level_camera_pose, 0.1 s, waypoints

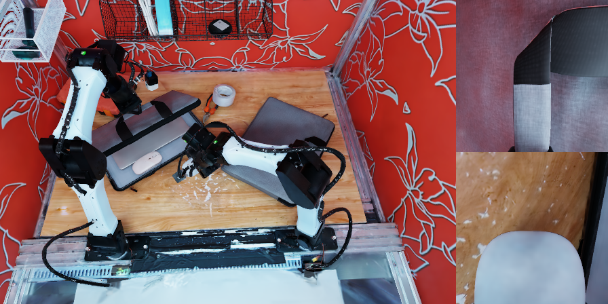R -98 850 412, -37 90 22, -58 -41 71, 57. L -288 705 537, 17 97 14, 59 1 -81, 18. Camera 916, 1 88 48, 100 -1 0
R476713353463590522442459571057 L428676384517597514559501419018

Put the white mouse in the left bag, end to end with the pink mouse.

R467711373454581536451443566052 L428677384517598514559502419000
